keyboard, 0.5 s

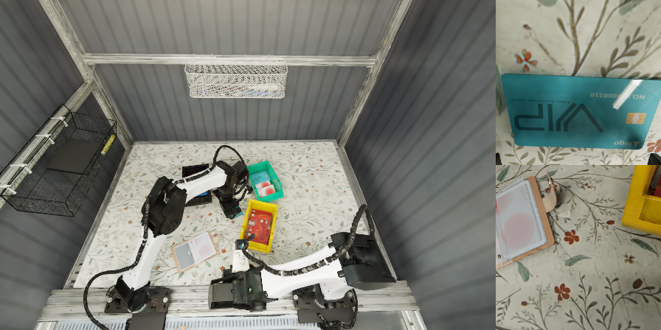R -47 788 206, -28 77 57, 96 26 13, 0. L -87 847 463, -5 100 -3, 48 0 -88, 95. Camera 871, 0 77 64, 100 0 0

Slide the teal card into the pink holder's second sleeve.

L> d1 f12
